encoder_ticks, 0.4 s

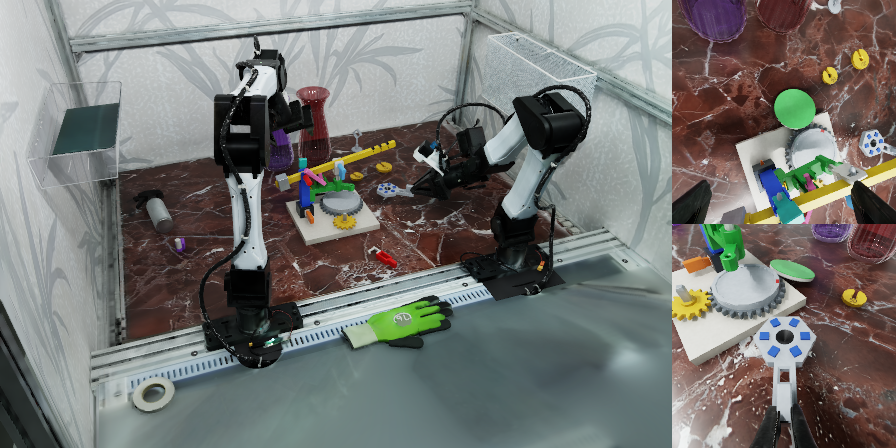R joints -1 76 20 11 -46 -37, 282 -194 69, 51 70 -50, 81 -58 1, 9. L joints -22 104 100 -58 12 -13, 402 103 213, 35 -38 -85, -27 -92 30, 93. Camera -805 397 861, 76 -26 -60, -32 -95 0
2032,2915,2278,2173,1527,1629,9,1801,3226,3190,1393,2190,1899,93

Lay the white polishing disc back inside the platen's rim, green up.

1932,2905,2243,2159,1502,1605,0,1746,3378,3352,1296,2105,1786,94
